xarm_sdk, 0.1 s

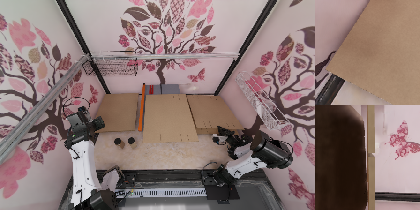R 298 -399 96, 94 30 -14, 16 -4 99, 4. L 268 455 247, 67 35 -66, 46 -89 0, 75. Camera -58 63 800, 64 0 -77, -2 -100 -1
right.set_servo_cartesian([298.2, -398.8, 96.1, 98.2, -4.9, 107.1])
right.set_gripper_position(37)
left.set_servo_cartesian([268.5, 454.5, 247.5, -179.8, -48.8, 27.5])
left.set_gripper_position(697)

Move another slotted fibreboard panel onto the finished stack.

right.set_servo_cartesian([291.9, -390.2, 70.9, 103.9, -11.5, 104.9])
right.set_gripper_position(210)
left.set_servo_cartesian([268.6, 454.5, 247.3, -179.9, -48.8, 27.5])
left.set_gripper_position(698)
